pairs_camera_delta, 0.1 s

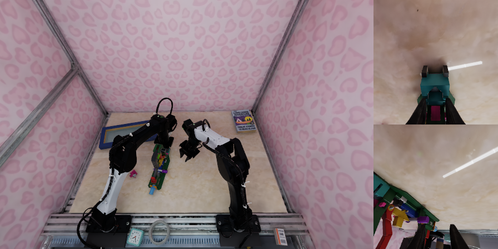R -14 190 887, -36 74 57, 75 59 -29, 31. L -130 150 963, 1 69 73, 97 16 -16, 26. Camera 884, -2 -64 -77

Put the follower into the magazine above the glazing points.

R: position x=+0 y=+0 z=+0 grip=+1 | L: position x=+0 y=+0 z=+0 grip=+9
